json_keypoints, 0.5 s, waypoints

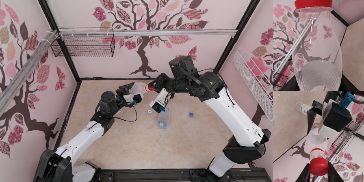R 291 -1 404, 51 61 -61, 6 68 73, 31. L 352 82 319, 75 -66 -2, -39 -42 -82, 60. Camera -137 74 874, 65 0 -76, -1 -100 -1
{"right": {"points": [230.5, -74.2, 477.1, 289.7, -18.6, 385.1, 292.7, 16.5, 422.6]}, "left": {"points": [262.5, 161.8, 321.4, 336.6, 65.4, 286.5, 368.0, 99.2, 352.1]}}

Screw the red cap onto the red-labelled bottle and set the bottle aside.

{"right": {"points": [247.6, -55.7, 456.2, 305.7, 0.4, 364.5, 309.9, 31.8, 397.9]}, "left": {"points": [262.6, 161.7, 321.4, 344.7, 73.9, 302.8, 360.5, 90.8, 335.8]}}
